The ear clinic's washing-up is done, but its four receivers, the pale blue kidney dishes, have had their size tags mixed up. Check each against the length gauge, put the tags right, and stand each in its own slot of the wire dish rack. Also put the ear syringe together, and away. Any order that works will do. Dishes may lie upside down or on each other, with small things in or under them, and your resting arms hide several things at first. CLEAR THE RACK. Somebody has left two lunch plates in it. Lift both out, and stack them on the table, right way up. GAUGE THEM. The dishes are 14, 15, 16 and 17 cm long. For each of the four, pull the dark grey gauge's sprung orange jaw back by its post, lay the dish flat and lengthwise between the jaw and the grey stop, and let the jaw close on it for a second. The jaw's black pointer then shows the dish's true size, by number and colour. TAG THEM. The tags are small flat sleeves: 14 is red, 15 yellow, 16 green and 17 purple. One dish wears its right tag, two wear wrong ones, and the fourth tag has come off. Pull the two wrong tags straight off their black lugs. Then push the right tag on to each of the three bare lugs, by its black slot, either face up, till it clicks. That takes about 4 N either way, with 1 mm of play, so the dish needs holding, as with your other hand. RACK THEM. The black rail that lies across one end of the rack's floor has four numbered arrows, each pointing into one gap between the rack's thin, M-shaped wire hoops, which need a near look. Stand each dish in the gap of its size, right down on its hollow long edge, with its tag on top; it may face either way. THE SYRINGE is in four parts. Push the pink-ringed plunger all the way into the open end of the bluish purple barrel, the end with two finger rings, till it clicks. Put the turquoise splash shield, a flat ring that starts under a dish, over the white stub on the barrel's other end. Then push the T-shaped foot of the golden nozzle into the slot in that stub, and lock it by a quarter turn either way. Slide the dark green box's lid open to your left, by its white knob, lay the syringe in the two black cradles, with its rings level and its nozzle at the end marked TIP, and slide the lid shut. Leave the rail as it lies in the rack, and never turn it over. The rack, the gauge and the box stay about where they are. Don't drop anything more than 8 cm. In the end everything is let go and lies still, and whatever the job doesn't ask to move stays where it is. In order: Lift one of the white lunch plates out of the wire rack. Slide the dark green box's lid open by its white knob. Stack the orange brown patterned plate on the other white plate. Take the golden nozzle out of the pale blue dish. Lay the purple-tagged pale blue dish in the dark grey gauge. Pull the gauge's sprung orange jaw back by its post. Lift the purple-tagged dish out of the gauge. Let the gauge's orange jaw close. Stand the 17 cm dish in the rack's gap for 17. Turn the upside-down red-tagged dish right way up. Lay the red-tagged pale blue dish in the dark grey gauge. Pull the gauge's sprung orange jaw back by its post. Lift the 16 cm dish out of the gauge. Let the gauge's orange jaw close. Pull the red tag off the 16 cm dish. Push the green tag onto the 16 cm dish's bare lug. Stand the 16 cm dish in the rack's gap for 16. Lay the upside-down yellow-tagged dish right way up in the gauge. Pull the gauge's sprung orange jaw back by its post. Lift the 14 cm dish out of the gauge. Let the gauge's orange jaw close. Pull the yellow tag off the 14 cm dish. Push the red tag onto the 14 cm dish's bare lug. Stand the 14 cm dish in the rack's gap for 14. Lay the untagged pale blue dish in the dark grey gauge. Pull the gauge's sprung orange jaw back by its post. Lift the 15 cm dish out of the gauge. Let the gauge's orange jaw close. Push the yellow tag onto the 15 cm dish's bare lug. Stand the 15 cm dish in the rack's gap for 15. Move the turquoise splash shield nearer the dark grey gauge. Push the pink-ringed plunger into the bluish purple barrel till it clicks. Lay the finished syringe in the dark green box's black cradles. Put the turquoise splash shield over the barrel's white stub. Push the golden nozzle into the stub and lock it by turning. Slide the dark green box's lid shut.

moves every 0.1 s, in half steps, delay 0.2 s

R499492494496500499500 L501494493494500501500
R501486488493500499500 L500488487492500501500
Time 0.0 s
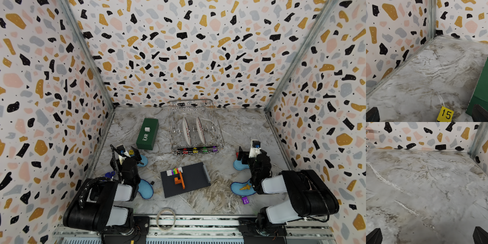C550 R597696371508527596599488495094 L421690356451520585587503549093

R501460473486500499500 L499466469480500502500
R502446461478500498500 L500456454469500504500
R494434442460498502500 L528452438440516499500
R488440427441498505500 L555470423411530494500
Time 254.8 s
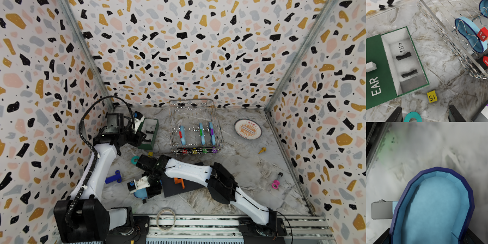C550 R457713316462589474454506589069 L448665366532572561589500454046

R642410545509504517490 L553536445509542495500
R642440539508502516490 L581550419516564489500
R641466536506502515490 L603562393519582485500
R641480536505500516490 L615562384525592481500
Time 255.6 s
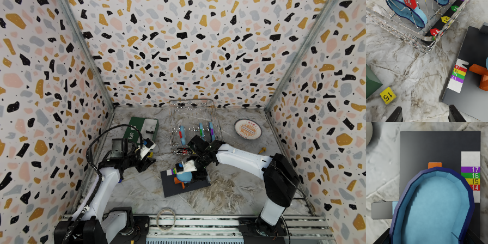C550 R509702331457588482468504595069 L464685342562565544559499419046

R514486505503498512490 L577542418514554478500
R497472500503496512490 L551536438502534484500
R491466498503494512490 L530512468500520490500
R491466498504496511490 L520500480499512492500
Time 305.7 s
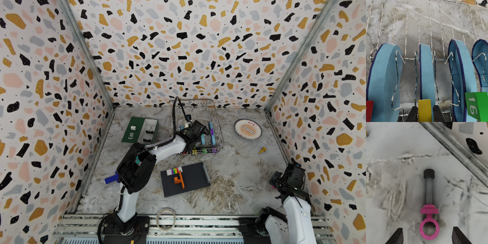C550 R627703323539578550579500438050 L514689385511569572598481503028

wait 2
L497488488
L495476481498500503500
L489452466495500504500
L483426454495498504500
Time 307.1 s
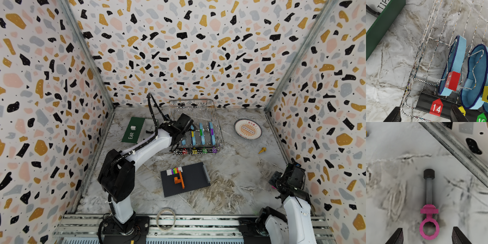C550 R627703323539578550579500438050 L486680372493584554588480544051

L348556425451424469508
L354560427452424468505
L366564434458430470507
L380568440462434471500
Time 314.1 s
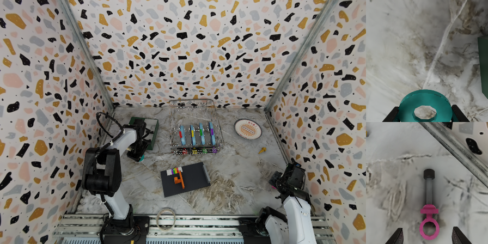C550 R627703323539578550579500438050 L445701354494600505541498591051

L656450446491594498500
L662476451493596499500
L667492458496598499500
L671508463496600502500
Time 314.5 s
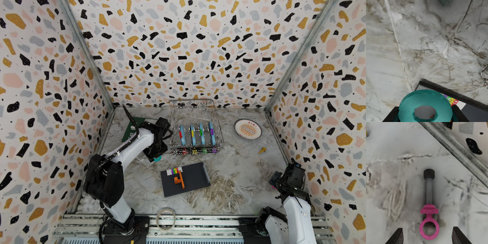C550 R627703323539578550579500438050 L471688347498600508580497560051

L674518465496600502500
L672520464498602503500
L670520460498602503500
L668532460498602503500
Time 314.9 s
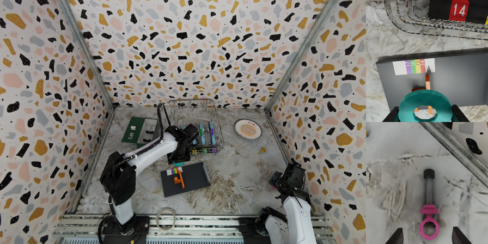C550 R627703323539578550579500438050 L499687340503600509599496511051

L668546460496602505500
L661572463498600506500
L657590465499596504500
L643600466499590504500
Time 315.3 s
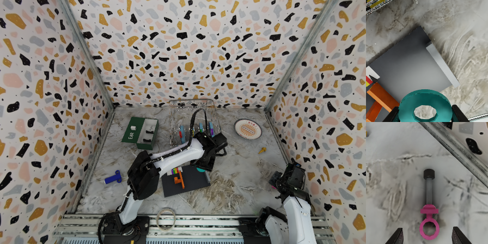C550 R627703323539578550579500438050 L527690333507599508591497459051

L636600469499584502500
L604580480498558499500
L571560484497534500500
L534536489497516500500
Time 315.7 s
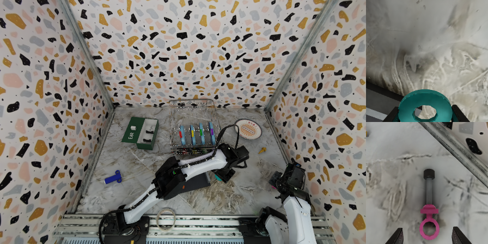C550 R627703323539578550579500438050 L548702329508600505568498427051

L514522495499506502500
L502518497
L502518497
L504518498
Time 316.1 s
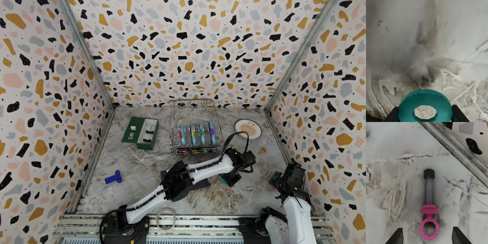C550 R627703323539578550579500438050 L557707327509600504557498418051

L506518499
L506518499
L506516499
L504510501
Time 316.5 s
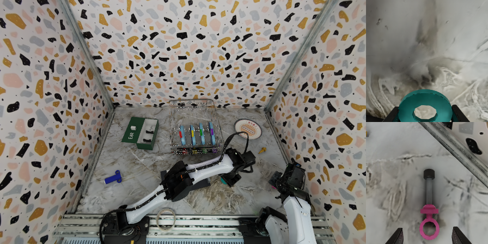C550 R627703323539578550579500438050 L556708327508600503557498418051

L504504501
L504498501
L504496501
L503496500
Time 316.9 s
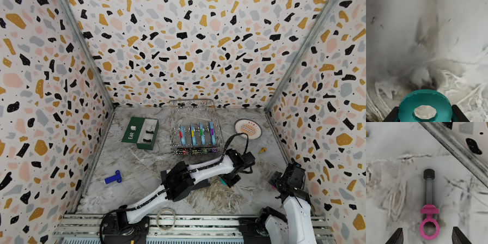C550 R627703323539578550579500438050 L556710327507600503556498417051

L502498501
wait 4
R502510501 L502506501
R505522504502502497500 L504514501
R510540513505504496500 L506524502500500497500
R515560517508504496500 L506536502
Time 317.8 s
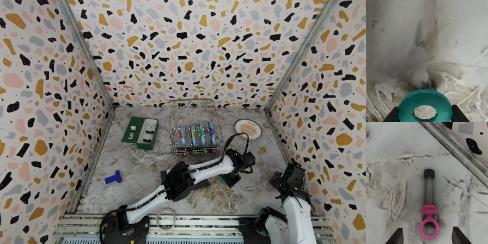C550 R627703323539578550579500438050 L557710327508600503556498417051

R516564515505504496500 L497544498
R518550519509502495500 L491542495498500503500
R514542511505502496500 L491530495
R506548499500502500500 L497512498
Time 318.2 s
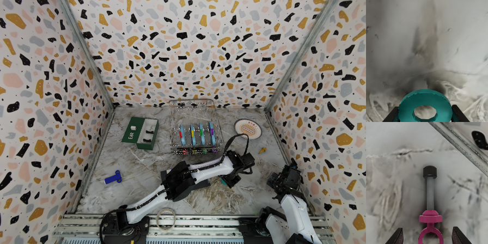C550 R628711325539578549578500438050 L558714327509600504556498417051

R498538493
R496526492 L497504498
R498514493 L495502496
R499512494 L497498498
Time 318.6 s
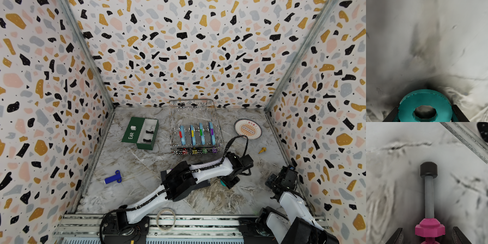C550 R629717325539579548578500437050 L557717327509600503556498417051

R496514492 L497498498499500502517
R496514492 L497498500499500502517
R496508495 L498498499500500500512
L498498499
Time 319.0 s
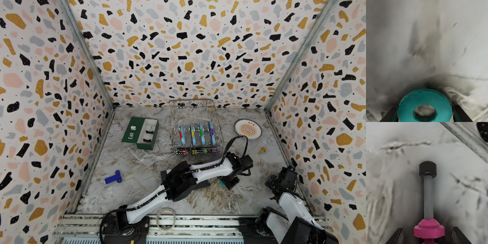C550 R629718325540578548577500437050 L557717327509600503556498417061

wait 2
L494482498500500503500
L490466497
R498502499499500502469 L465432496499486504500
R498502499499500502469 L447398497499472504500
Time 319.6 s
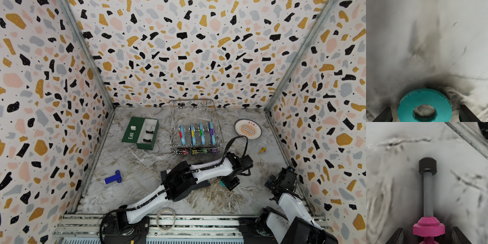C550 R629718325540578549578500437050 L557717327508600502556498417067

R498502499497500500483 L409382503506436499500
R498502499497500500491 L373386513510404497500
R498502499497500500491 L342406524511382499496
R501502498497500500491 L347422541516372495500
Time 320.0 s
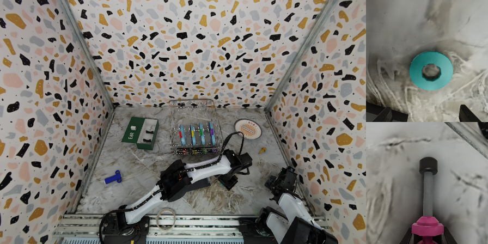C550 R629718325540578549578500437029 L548706323504600502567498426067

L342444537516372499495
L334460528513376503500
R498490499 L329476521512378504500
R498484496497500500490 L324484518514380505500
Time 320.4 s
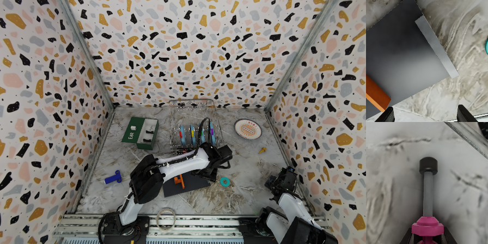C550 R629718325540578549578500437029 L522694325500600506597502475062

R494470488492500504490 L324488518514380508500
R494454482491502505490 L322490517515382509500
R501442496497502500490 L319490514513384513494
R507442508505502496490 L314492508512388514494
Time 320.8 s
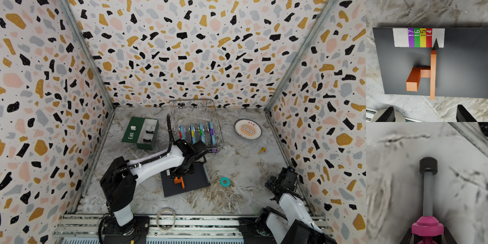C550 R628717323538580547578499437029 L495691326493599508594504533062

R506466505 L312492504511390519495
R505480504 L312494498510394520500
R503486502 L313504499508396522500
R505484506 L313514499508398522500
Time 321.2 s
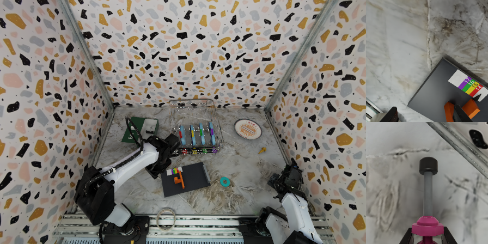C550 R628710323539579547578499437029 L468690329486599507560502580055

R507482508 L316530502508400522500
R507482508 L320540510510404523495
R507484508 L332542514513410523494
R505488506 L341544516511416521500
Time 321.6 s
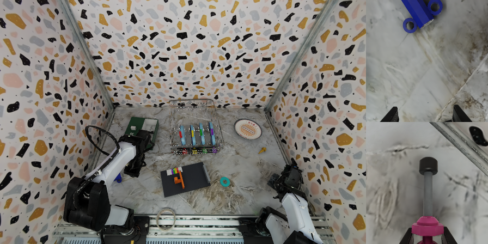C550 R628710323539580547578499437029 L439693330477597500508501600053

R502492504 L384538503502438517500
R500496503 L419530493494458511500
L457516490492478507500
L476508492494490505500
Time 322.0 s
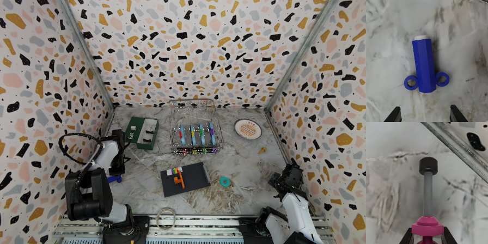C550 R629709324540578547577499436029 L416699332473596494466496594049

L483502492495494506500
L488502493495494506500
L486502492494494505500
L487502490494496505500
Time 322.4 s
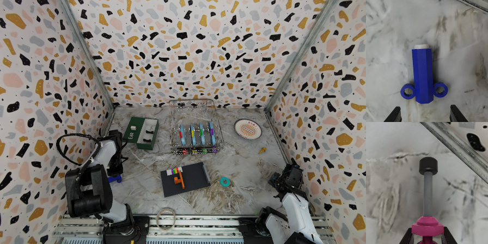C550 R629709324540578548577499436029 L414700332473596492462496592049

L489502491494496505500
L492500494495498504500
L495500494
L498498496
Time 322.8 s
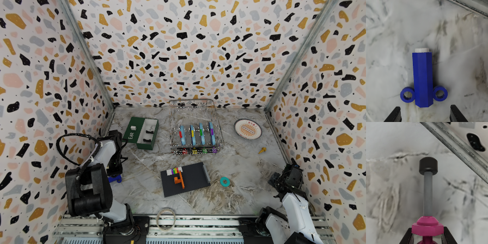C550 R629709324540578548577499436029 L413701332471595491460497592049

hold
hold
hold
hold
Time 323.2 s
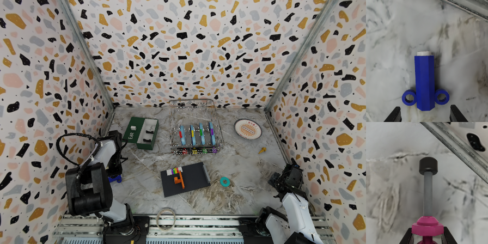C550 R629709324540578548577499436029 L412701331470595489460498592049

L500498503
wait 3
R487496513505496506490 L493514502
R475492526513494513490 L486526502504500501500
R439476562531484532490 L475550503506502502500
R408464593547478547490 L470570502508504503500
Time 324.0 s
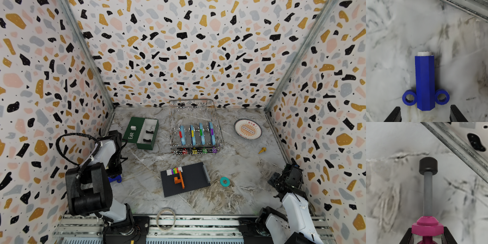C550 R628708325539578548577500437029 L412701331470595489459498591049

R378442618561470562490 L476574502506504502500
R358428630569464571490 L481566508506504502500
R345416618565458579490 L489550501503504502500
R335408602559452581490 L496544489497502500500
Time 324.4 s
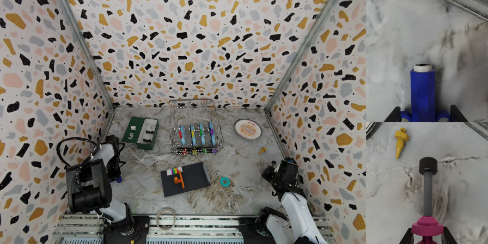C550 R615705338518572567581528449029 L408710330471595489458497591049

R325406572547446582490 L498532486
R321402548540440582490 L499522489
R318402516529432581490 L501514493
R319404491523426578490 L501510493
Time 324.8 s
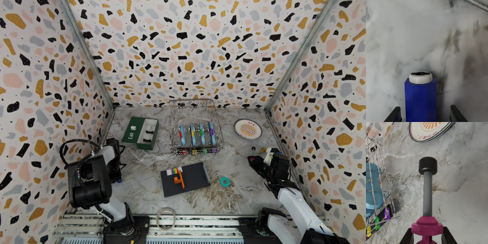C550 R589696353476554581571566477029 L408715330471595489458498591049

R324408462512420575490 L500510490
R330410439506416571490 L502508491
R343418408497410563490 L501504496
R353422386490404558490
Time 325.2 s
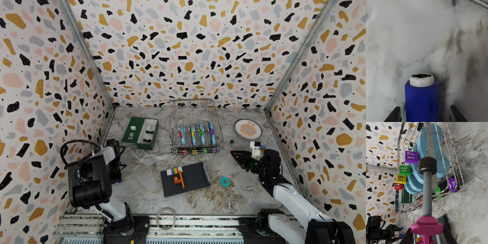C550 R559685353434531569544590502029 L408716329471595489458498591049

R373432363485398549490 L499500502502502501467
R388440347481394541490 L500500500500500500467
R405446371485408532490 L500500500500500500483
R416452399491422528490 L500498500500500500489
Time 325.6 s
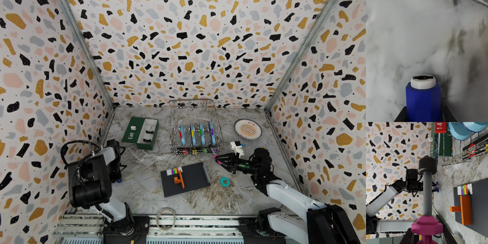C550 R534675337405511530514599508029 L408716329470595489459498591030

R438474462496458515490 L500498500500500500489
R455492508502486507490 L500498500500500500489
R480494520508500503490
R492498514506502502490
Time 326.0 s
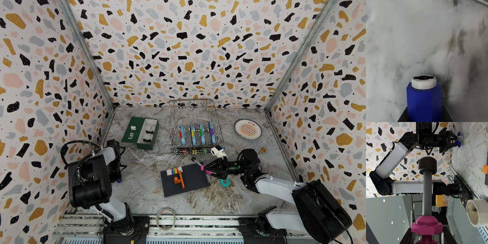C550 R520671323400501494501600500029 L408716329470595489459498591028

R498502503 L501484496
L503468492498500499490
L506436515507508501490
L507408541516518502490
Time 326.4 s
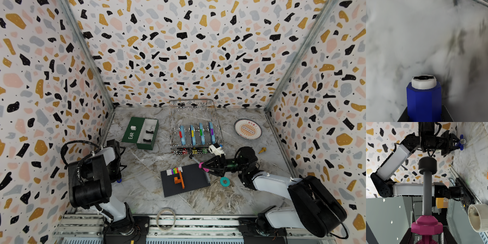C550 R518671325400500495500600501029 L408716328470595488459498591028

L511400613548538510490
L520406667572554515490
L559408685593564514490
L589398696609570509490
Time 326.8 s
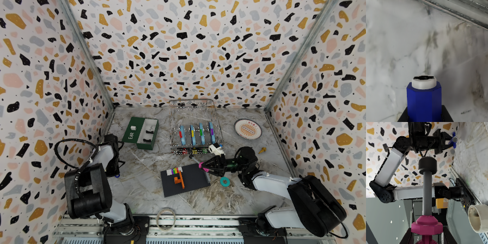C550 R518671325400500495500600502029 L408705335467594502468487594028

L629394656614568497490
L657386624614564487490
L669378601612562480490
L677368592612562476490
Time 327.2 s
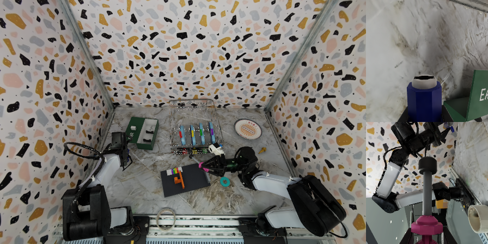C550 R518671325400500495499600503029 L421695354472581551499446584028

L677358579612560470490
L681348564611558465490
L680348536600548459490
L675348512591540454490
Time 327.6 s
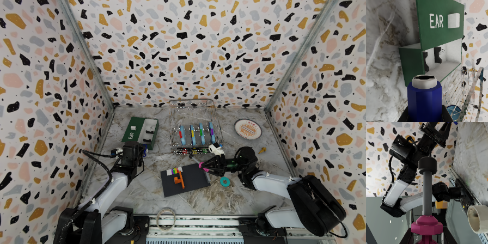C550 R518671325400500495499600503029 L447688361499555583515418555028

L667358490581530451490
L652370477570520448490
L639376471565516449490
L627372470563516448490
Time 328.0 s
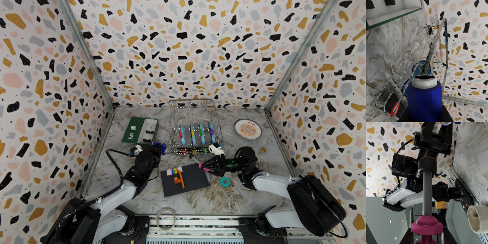C550 R518671325400500495499600503029 L475680359527528592513404525028

L600402476546516460490
L579432480532518472490
L547436488524512476490
L528434496523508477490
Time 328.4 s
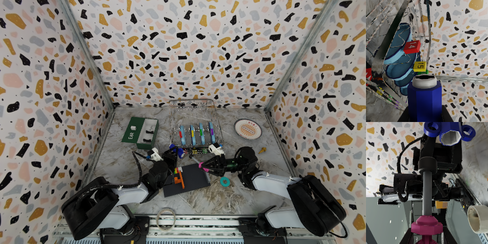C550 R518671325400500495499600503029 L495678354540512591506401510028

L520430498523506477490
L518430499522506479490
L520434498520506480490
L520436498520506480490
